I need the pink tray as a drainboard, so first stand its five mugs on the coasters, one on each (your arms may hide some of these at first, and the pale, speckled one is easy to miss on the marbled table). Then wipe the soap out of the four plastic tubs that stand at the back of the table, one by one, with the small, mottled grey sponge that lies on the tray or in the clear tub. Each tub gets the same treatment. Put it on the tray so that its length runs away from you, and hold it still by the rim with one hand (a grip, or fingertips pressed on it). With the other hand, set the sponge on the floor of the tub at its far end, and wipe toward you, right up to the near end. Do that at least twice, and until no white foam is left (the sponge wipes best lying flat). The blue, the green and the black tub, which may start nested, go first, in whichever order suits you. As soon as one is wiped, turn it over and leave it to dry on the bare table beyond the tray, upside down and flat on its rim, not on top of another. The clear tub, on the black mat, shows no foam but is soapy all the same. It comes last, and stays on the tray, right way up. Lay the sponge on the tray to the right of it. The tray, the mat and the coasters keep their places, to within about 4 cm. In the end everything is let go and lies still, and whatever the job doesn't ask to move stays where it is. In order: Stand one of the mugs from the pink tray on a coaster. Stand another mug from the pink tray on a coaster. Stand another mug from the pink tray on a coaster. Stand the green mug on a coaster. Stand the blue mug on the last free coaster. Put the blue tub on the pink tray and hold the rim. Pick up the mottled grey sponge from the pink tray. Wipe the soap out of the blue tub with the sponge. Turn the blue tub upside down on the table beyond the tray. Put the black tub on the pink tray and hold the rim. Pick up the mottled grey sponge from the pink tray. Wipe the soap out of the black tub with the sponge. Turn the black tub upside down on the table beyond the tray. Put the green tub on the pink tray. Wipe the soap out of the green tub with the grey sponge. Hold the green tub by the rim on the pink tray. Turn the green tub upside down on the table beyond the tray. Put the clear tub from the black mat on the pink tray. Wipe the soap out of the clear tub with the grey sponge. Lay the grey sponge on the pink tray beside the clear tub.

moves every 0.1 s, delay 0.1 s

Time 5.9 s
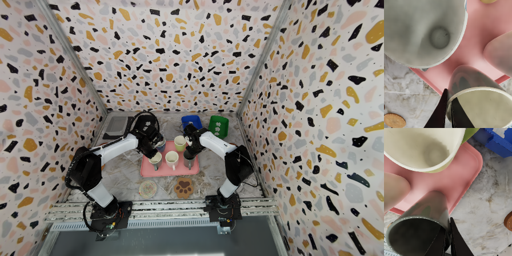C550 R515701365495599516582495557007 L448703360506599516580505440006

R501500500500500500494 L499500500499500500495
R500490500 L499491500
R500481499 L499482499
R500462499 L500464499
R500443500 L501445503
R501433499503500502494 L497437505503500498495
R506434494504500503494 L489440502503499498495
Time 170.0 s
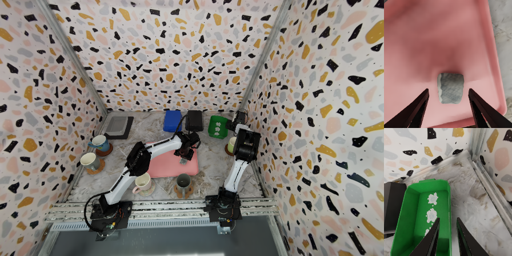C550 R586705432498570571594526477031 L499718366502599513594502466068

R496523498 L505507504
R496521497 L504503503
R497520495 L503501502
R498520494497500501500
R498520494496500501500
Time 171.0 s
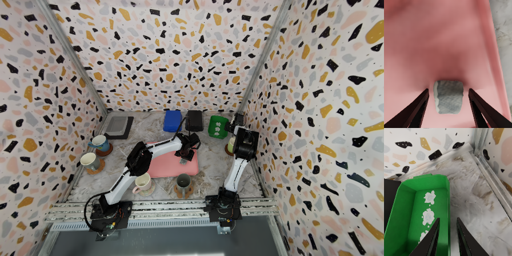C550 R585711432497571570594526478031 L501721367505599515594501466068

hold
hold
hold
R500499500501500500469 L500500500499500500466
R500499500500500500469 L500500500499500500466
R500499500500500500488 L500500500499500500482
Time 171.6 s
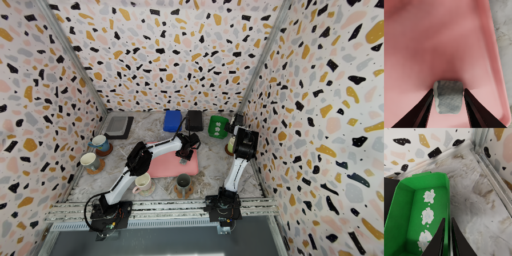C550 R584711431497571570594526478008 L501721367505599515594501465046

L500500500500500500494
L500499500500500500494
L500499500500500500494
R501493501 L499487500500500500505
R501488502 L499475500
R501476504 L485461500500497500500
R502464506 L472452500500494499500
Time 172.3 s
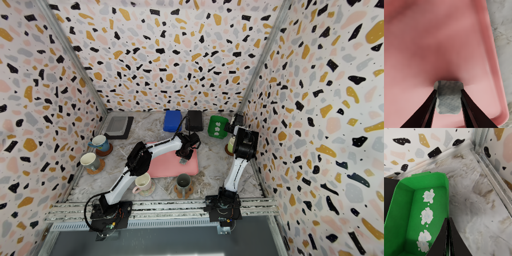C550 R584711431497572570594526477004 L500719367504599514594501465040

R502453508 L446454497500490500500
R502447509 L430452497501486498500
R501451505 L422454496503484497500
R500457502 L425460499505483496500
R500467499 L428467500505483496500
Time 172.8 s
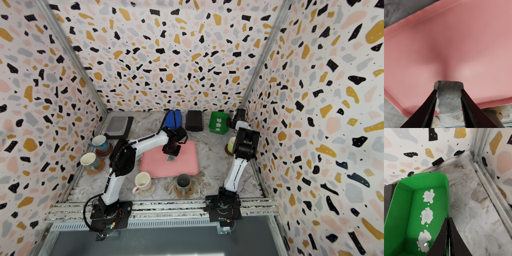C550 R585701435497573569594526477004 L476708366499599510598504479040

R500473499 L429472500505484496500
R500476500503500499496 L427474501506484497500
R501475501504500499496 L426473499506485497500
R501474503505500498496 L440475499505488497500
R501474503505500498496 L453479499505492498500
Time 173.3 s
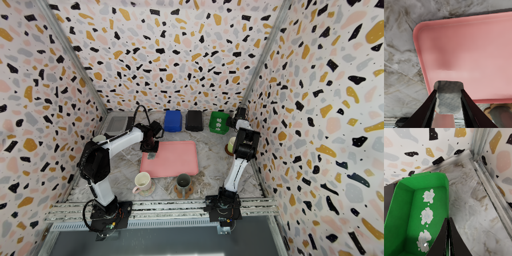C550 R585700434496574567594526477004 L445700365497599512600502503040

R501475503505500498496 L476486498504497499500
R501481503504500499496 L489492495
R501491501 L498493495
L499492495
R500507499 L500492495
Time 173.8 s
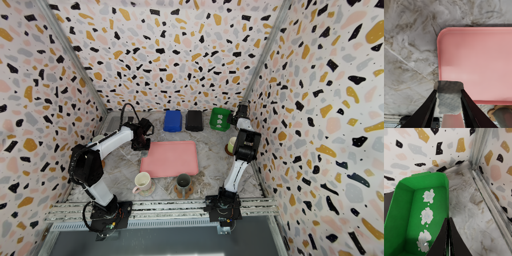C550 R585692435497570571594526478004 L435698366497599513600501509040

R500506499 L499492496
R500506499 L500492497
R500505499 L501494499
R500505500 L501498499
R500505500
